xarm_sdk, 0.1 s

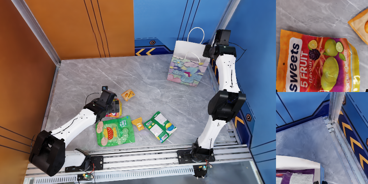R 519 -444 269, 66 -26 -70, -37 -93 0, 2. L 302 169 100, 56 -3 -83, -3 -100 2, 91. Camera -125 19 954, 51 -3 -86, -7 -100 -1
right.set_servo_cartesian([519.1, -443.9, 268.9, -179.8, -45.3, -21.6])
right.set_gripper_position(21)
left.set_servo_cartesian([301.5, 168.9, 99.7, 178.9, -33.8, -1.1])
left.set_gripper_position(839)

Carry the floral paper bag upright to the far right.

right.set_servo_cartesian([516.3, -439.9, 254.8, -179.7, -43.1, -19.7])
right.set_gripper_position(0)
left.set_servo_cartesian([302.7, 170.2, 81.6, 179.7, -31.7, -2.6])
left.set_gripper_position(849)
